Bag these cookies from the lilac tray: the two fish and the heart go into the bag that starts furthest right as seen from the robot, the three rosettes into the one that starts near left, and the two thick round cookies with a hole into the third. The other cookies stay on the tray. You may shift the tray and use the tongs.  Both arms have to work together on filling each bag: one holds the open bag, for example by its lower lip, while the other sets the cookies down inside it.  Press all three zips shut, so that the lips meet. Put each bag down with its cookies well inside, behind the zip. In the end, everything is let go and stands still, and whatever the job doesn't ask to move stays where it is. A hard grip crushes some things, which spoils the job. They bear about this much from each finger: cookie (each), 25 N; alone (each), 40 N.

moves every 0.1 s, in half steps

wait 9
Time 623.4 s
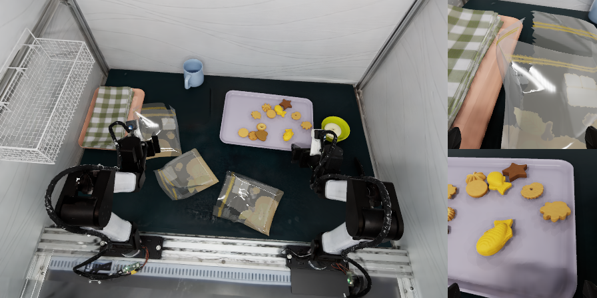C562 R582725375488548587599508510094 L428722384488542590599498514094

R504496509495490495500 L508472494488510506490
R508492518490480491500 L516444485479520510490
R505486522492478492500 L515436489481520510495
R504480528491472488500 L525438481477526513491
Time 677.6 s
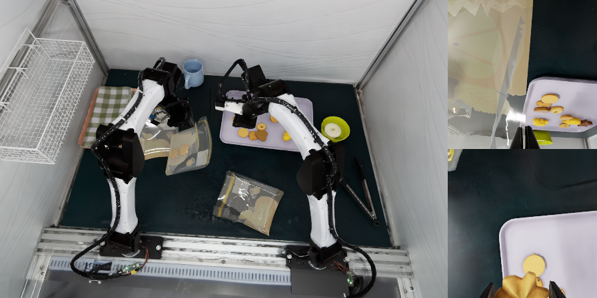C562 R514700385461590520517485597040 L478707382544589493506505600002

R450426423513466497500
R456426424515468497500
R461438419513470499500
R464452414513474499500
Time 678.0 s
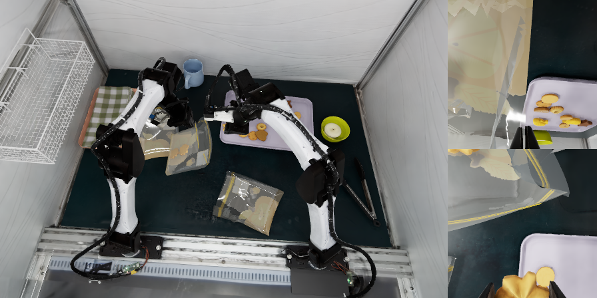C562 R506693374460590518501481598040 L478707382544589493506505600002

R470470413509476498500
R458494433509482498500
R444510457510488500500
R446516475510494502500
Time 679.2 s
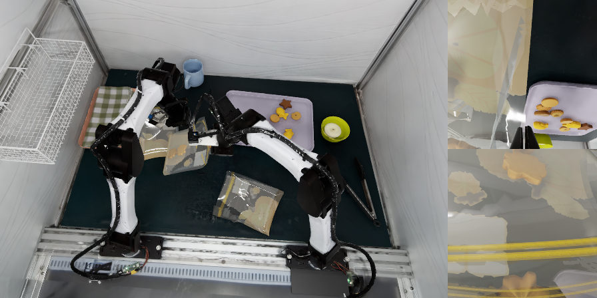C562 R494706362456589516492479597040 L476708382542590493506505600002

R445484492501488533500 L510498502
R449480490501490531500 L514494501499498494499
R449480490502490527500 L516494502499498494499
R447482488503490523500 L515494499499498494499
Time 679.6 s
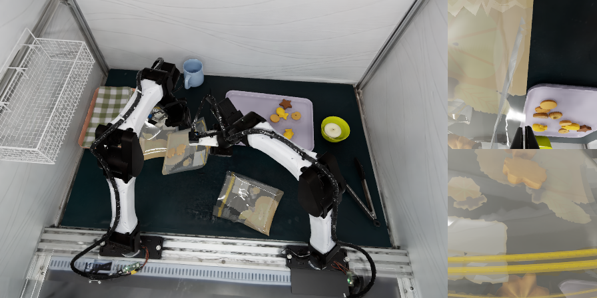C562 R492708363452586515493479597040 L475708383541591494506504600002

R448480486503490521514 L515494499497498493499
R450478485503490521514 L515494497497498493499
R450478485503490521509 L515494497497500493499
R452476485504488519500 L515494495497500493499
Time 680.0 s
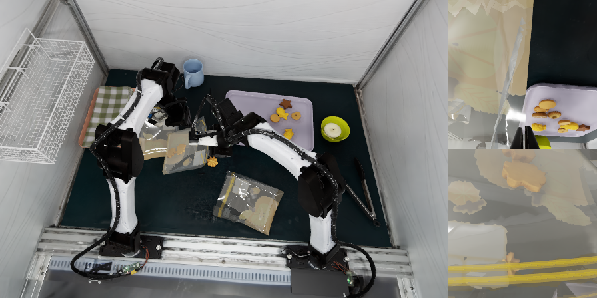C562 R492708363451586515494479598053 L475708383542591494505504600002

R455476484502488517500 L515494495497500493499
R455476484502488517500 L515494495497500493499
R455476484502488517500 L515494495497500493499
R455476484502488517500 L515494495497500493499
R455476484502488517500 L515494495497500493499
R455476484502488517500 L515494495497500493499
R455476484502488517500 L515494495497500493499
R455476484502488517500 L515494495497500493499
R455476484502488517500 L515494495497500495499
R455476484502488517500 L515494495497500495499
R455476484502488517500 L515494495497500493499
R455476484502488517500 L515494495497500493499
R475454484502488517500 L515494495497500495499
R495432485502488517500 L515494495497500495499
R516414485502488517500 L513494495497500495499
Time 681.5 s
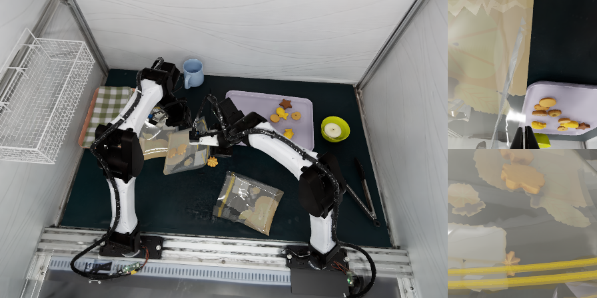C562 R493707363450586514493480598053 L477707382544589493505505600002

R534398485504488517500 L509496498
R536394488506490518500 L495500503
R539398507507496516500 L480506508505500507499
R547410527503504513500 L474512506504500511499
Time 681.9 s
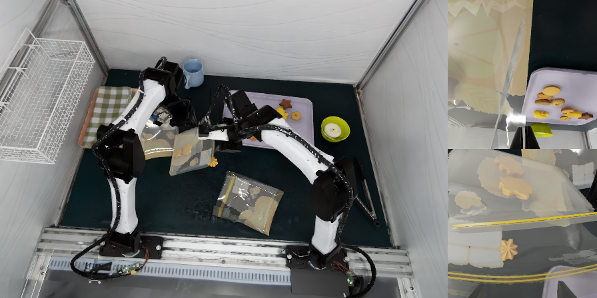C562 R499697364446583515493478597053 L481705382548587492505506600002

R542432530502506511500 L476514505502500511499
R538454539500514510500 L472508504503500503499
R533474546497520512500 L468502505504498493499
R523478550497520512500 L470498504503496488499
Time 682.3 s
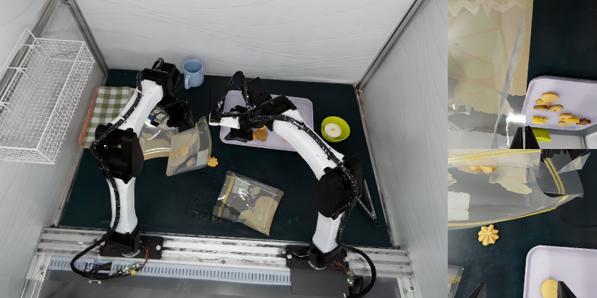C562 R508692371446582521503478597053 L477707382547588493504507600002

R531490544497528514500 L476486505507496479499
R546506539497538514500 L484474507511498472499
R561522528495546515500 L485472505512498466499
R571516520499550514500 L481470510512498464499
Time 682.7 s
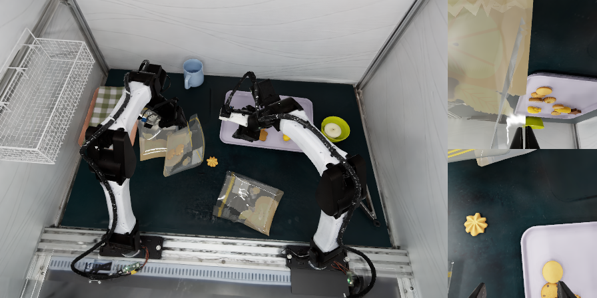C562 R517699375450583524522485596053 L472706383556583496500505600002

R572494525507552516500 L482472508510498463499
R571484530513552517500 L486472509510498463499
R570488534513554517505 L497476505511500472499
R573496533511554517505 L505480503508502481499
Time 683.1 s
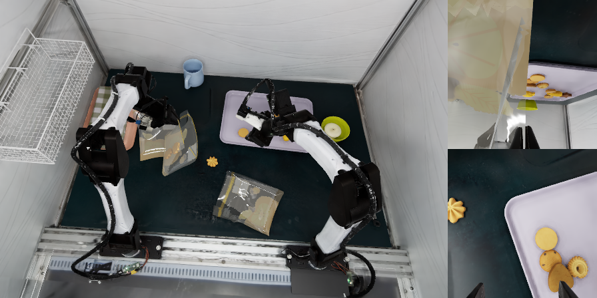C562 R528703376454582535543487589055 L467704384566575499497503600002

R574500533509554514500 L510482500509504488499
R576500534509554514500 L511484498506504491499
R576498534511554513500 L511486498506502491499
R577498532511554513500 L509486498506502493499
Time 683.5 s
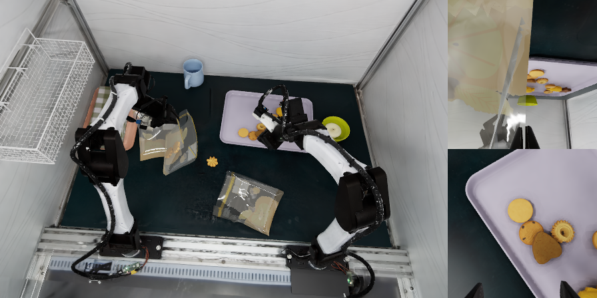C562 R543710379463581545568491572058 L468703384568573501498501600002

R577500530511554513500 L506490499505502495499
R577500532511554513500 L504494501
R577504532511554513500
R575508531511556513500
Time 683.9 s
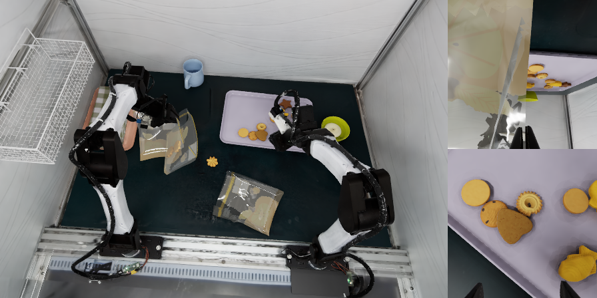C562 R556716380474581552585494552058 L468702384570571502498499600002

R569508530512552511500
R559506528512546509500
R549502528512540509500
R532496524513528507500
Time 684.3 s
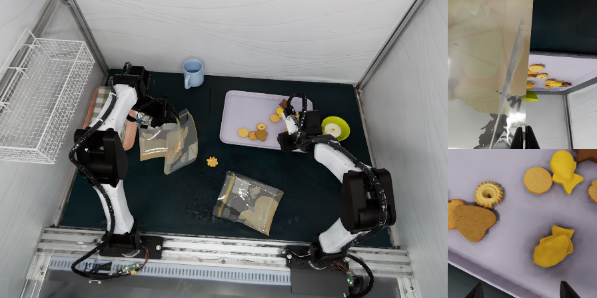C562 R564720382483580557594497533058 L468702384570571502498499600002

R528500523511524507500
R524504520509520504500
R527508518507520504500
R523510516505518503500
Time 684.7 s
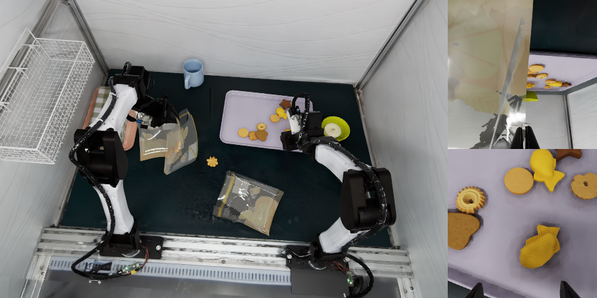C562 R567722383487579559597498524058 L468702384570571502498499600002

R522508513505516503500
R520506513505516503500
R520508513505516503500
R520508513505514503500
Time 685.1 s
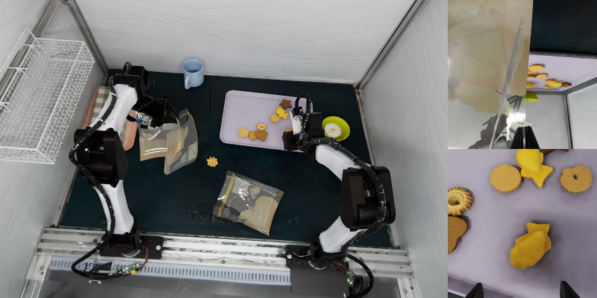C562 R570723383489579560598500518058 L468702384570571502498499600002

R516506512506512501500
R512502511506508501500
R506498512506506501500
R506496512506504501500
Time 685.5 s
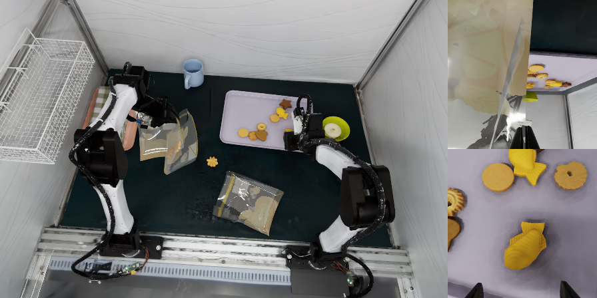C562 R571724384491579560599500516058 L468702384570571502498499600002

R504498509504504501500
R504496509506504499500
R504498509
R503498507
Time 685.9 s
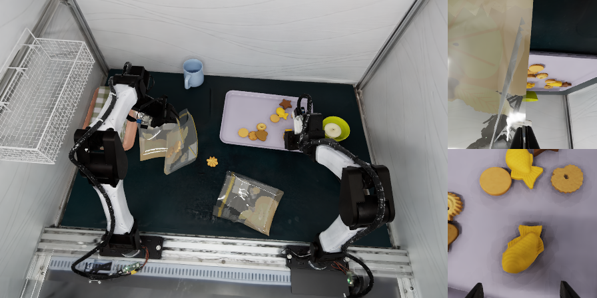C562 R571724385491578562599500514058 L468702384570571502498499600002

hold
hold
hold
hold
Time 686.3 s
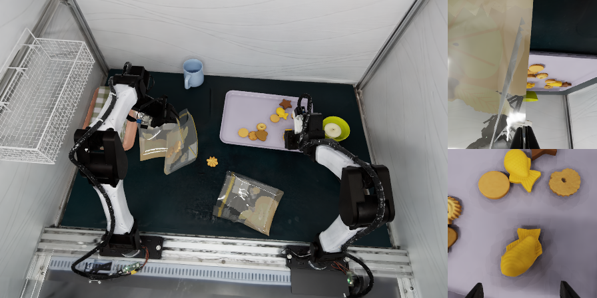C562 R571724385492578563599499514058 L468702384570571502498499600002

hold
R487474493496496499500 L489504495499500506499
R472448488496492499500 L476508490499500514499
R464424486496490499500 L467512484498500518499
R446404486498486498500 L457512480499500522499
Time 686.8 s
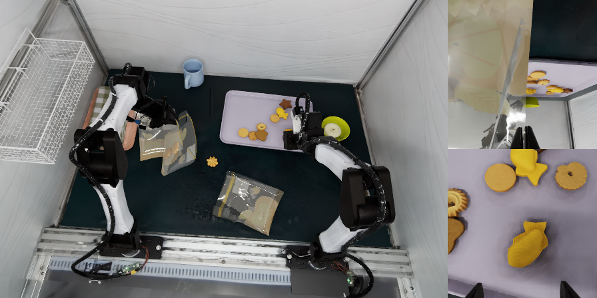C562 R569721383491580559599499516058 L467704383566575500499500600002

R432400483498482498500 L450510478499500524499
R438422476497484497500 L453504483501498523499
R434452465493482496500 L450504485501498523499
R432472458489480495500 L449508482501498525499
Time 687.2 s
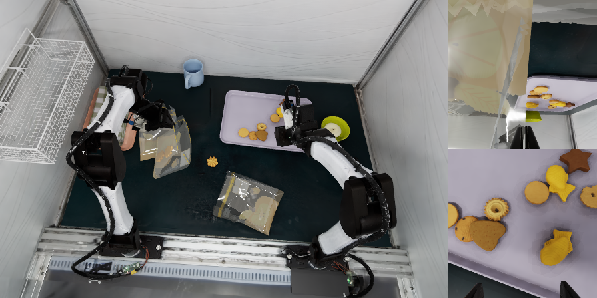C562 R558713381486581557597498526058 L461706381558582500500500600002

R425474460491478496500 L451508481501500525499
R418468465493478496500 L449508480501500525499
R417470469495478497500 L447508482501498525499
R417474467493478496500 L447508482499498524499
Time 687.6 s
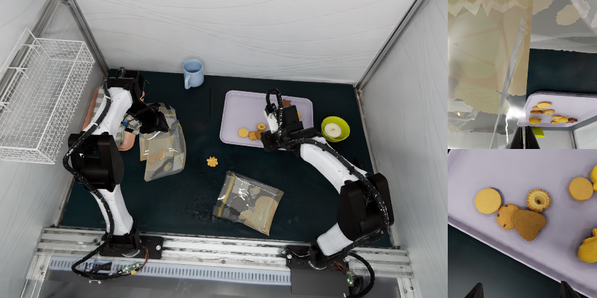C562 R545711376481584551592498538058 L456708378549587500500500600002

R419482467491478496500 L447508482498498526499
R420488465489478495500 L447510482500500527499
R422492466489478493500 L449510480500500527499
R420490463489478493500 L447508480501498525499
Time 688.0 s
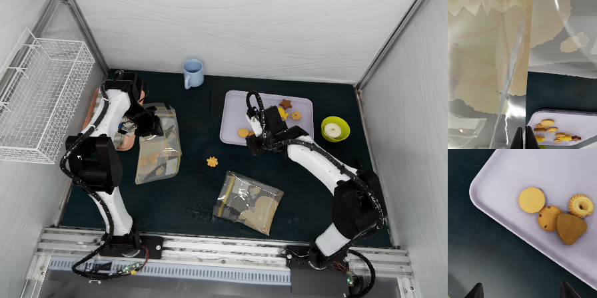C562 R531711371476586545587498550058 L450710375539592499500501600002

R418488463489478493500 L446508484501498525499
R420488463489480495500 L446508486501498525499
R420490463489478493500 L457504492502500519499
R421492461489478493500 L470500495503500513499
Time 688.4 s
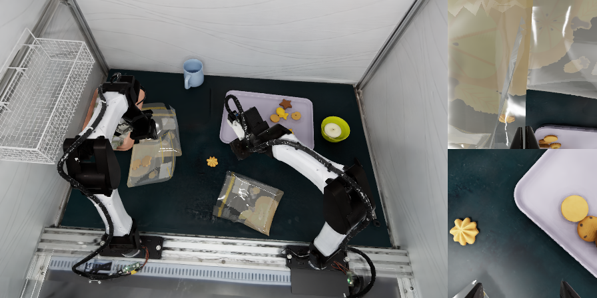C562 R517710366473588539580498560058 L445712373531595498500502600002

R424494462489478493500 L480496499502500509499
R429510461489480493500 L484494500503498507499
R436524465489480495500 L485494503503498505499
R446532467489484495500 L485494503
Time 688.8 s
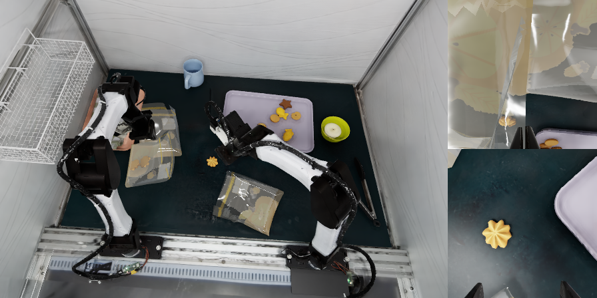C562 R507713362472590533574498567058 L444712373529596498500502600002

R457532474491486496500 L489494502
R465524482494490499500 L491494502
R470516489498490502500 L496496501
R471512493499492504500
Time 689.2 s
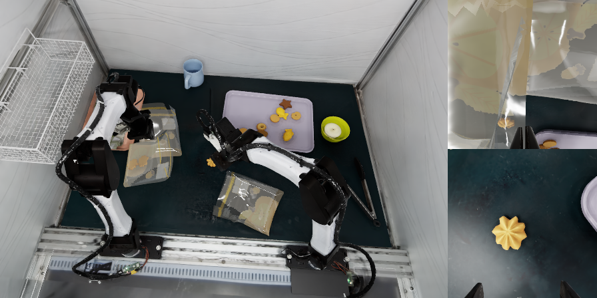C562 R503720359474592528571498571058 L442711373528596499499501600002

R473510494499492504500
R476512490499492504500
R478512489498492502500
R480514487498492502500
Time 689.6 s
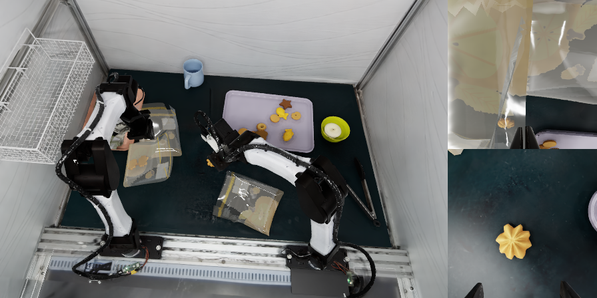C562 R500722360473592529570498571058 L442711373528596499499501600002

R483518486496492501500
R483516484496492501500
R487512485496492501500
R489508483496494501500
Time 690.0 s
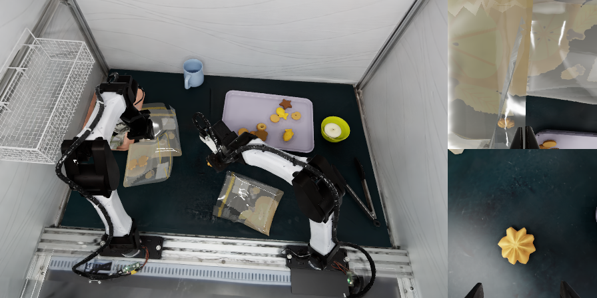C562 R499724360473592529570498572058 L442711373528596499499501600002

R491506484496494501500
R491504484496494501500
R491502486496494501500
R491502486496494499500
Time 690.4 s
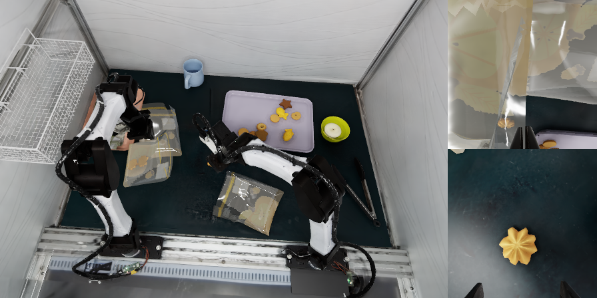C562 R499724359472592528569499572058 L442711373528596499499501600002

R493502486496494499500
R496502491
R499502494
hold
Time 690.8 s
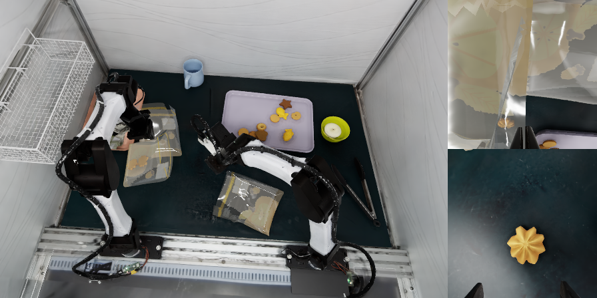C562 R498725358471592527568500573058 L442711373528596499499501600002

hold
hold
R500496502
R499496504
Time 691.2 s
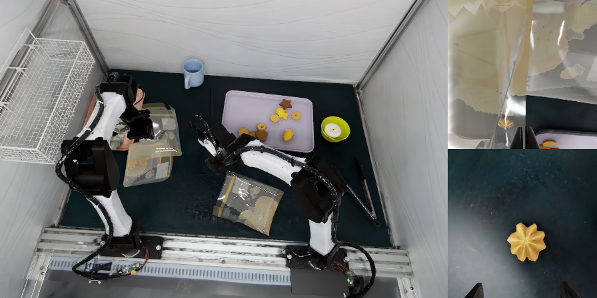C562 R498725357472593526567500574058 L442711373528596500499501600002

R497496503
R497494503
R497494503
R499496504
hold
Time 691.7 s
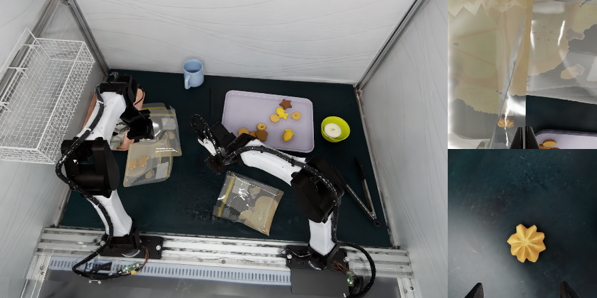C562 R498725358472592526567500574058 L442711373528596499499501600002

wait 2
R495516511500492500500
R489534520500482500500
R486550527500472502500
R485556531502468502500
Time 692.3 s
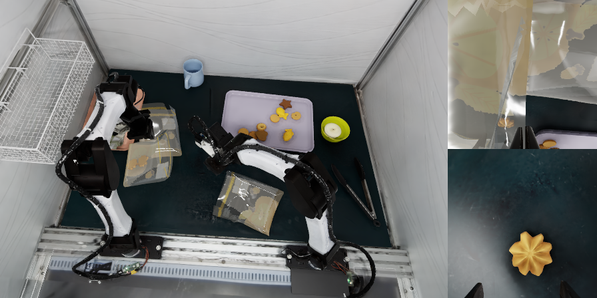C562 R497731359471593522560500580058 L442711373528596499499501600002

R483546531503476505500
R478534526505484507500
R477516519506492508500
R482506514505496507500
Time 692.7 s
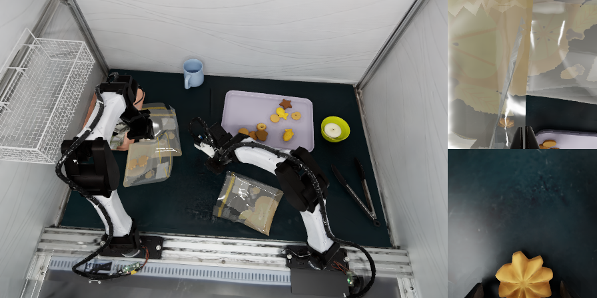C562 R495737362470593519555500584058 L442711373528596499499501600002

R487498513505498505495
R491498510503500505495
R494500507501500504495
R497502505501500504495
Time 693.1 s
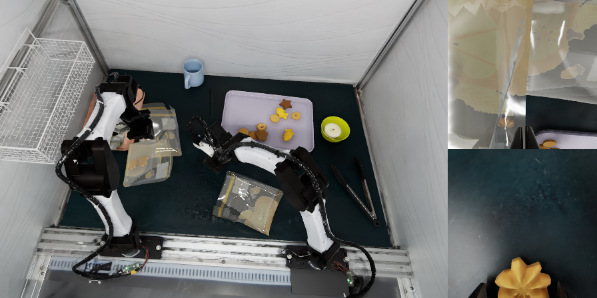C562 R495737363469593520554500584052 L442711373528596499499501600002

R497502505502500502495
R497502503502500502495
R500504502500500500495
hold
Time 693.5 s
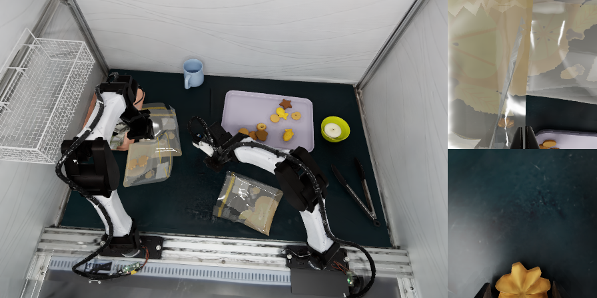C562 R494737363467592521554500584045 L442711373528596499499501600002

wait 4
R500500500
R500502500
R500502500500500500495
R500502500500500500495
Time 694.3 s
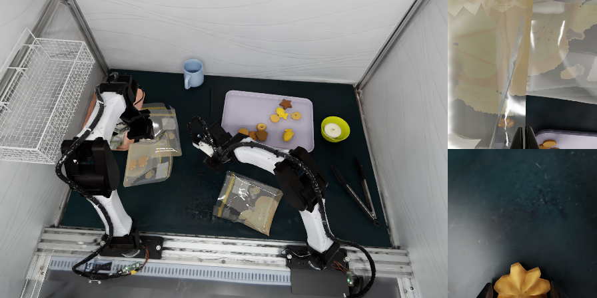C562 R494737363468592521554500584042 L442711373528596499499501600002

R500502500500500500495
R500502500500500500495
R500502500500500500495
R500502500500500500495
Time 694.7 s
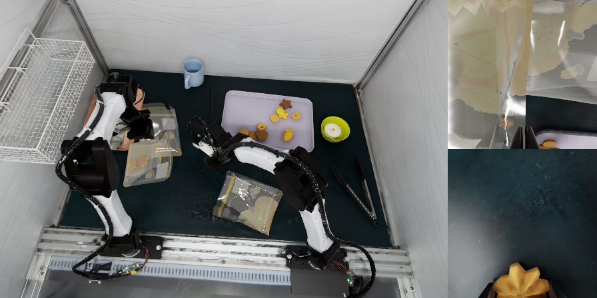C562 R494737363468592521554500584040 L442711373528596499499501600002

R500502500500500500507
hold
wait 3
R500482498
R500462498
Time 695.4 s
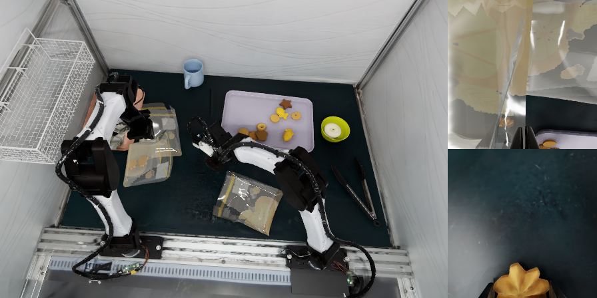C562 R494737363468592521554500584040 L442711373528596499499501600002

R511438488
R521416480
R521422480
R515430487
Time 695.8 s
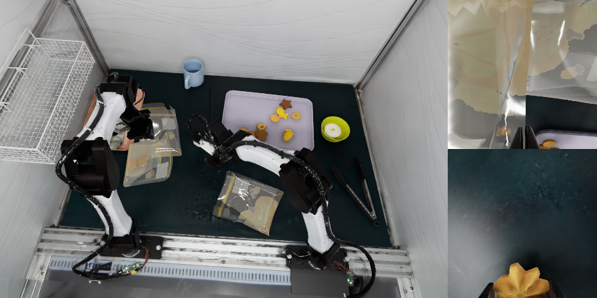C562 R495731362468593520554500584040 L442711373528596499499501600002

R510454490
R510472490
R509474490
R506474491
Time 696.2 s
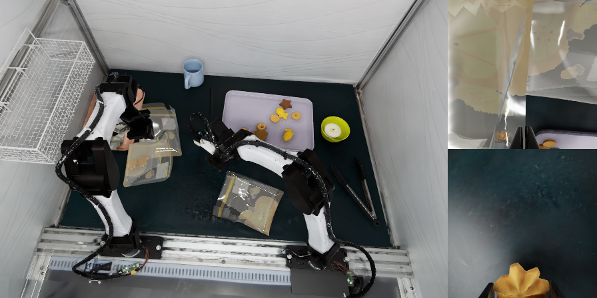C562 R496729361468593520554500584040 L442711373528596499499501600002

R506474493
R503478497
R502488498
R502502498
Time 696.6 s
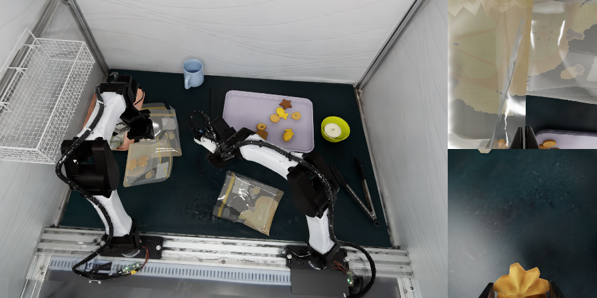C562 R496725361467592521554500584040 L442711373528596499499501600002

R502508498
R500508498
R500508498
R500506498
R502506500
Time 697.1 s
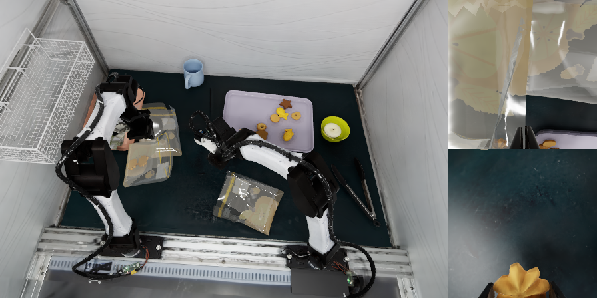C562 R496726361468592521554500584040 L442711373528596499499501600002

R500504500
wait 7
R502472502502498500500
R503442503502494500500
R504418501502492500500
R501390504506490501500
R505376505507490504500
